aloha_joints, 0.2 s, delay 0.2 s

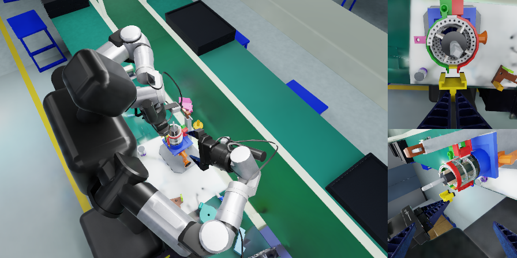R joints -43 -77 36 -103 -139 72 -64, 282 -119 337, -17 84 -52, -20 -55 -81, 103. L joints -99 39 -70 -128 90 91 -28, 225 15 288, 14 2 -99, 7 -100 -1, 8. Camera 26 -536 1228, 29 45 -84, 83 -55 0
[-1.729, 0.678, -1.223, -2.232, 1.568, 1.588, -0.488, 0.07, -0.748, -1.339, 0.633, -1.800, -2.423, 1.261, -1.120, 0.99]

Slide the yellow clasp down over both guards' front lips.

[-1.752, 0.680, -1.280, -2.233, 1.557, 1.535, -0.493, 0.00, -0.748, -1.339, 0.633, -1.800, -2.423, 1.261, -1.120, 1.00]
